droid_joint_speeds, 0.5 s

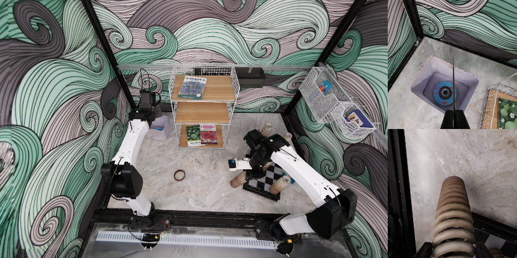R joints 29 87 80 -83 -12 -63, 205 -146 178, -10 19 -98, 99 6 -9, 43. L joints 0 97 97 -42 -15 -19, 473 346 291, 73 26 -64, 40 -91 8, 3. Camera -101 60 897, 61 7 -79, 8 -100 -2

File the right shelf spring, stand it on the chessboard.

[0.02, 0.00, 0.08, -0.15, 0.43, -0.49, 0.76, 0.00, 0.00, 0.01, -0.01, 0.01, 0.00, 1.00]
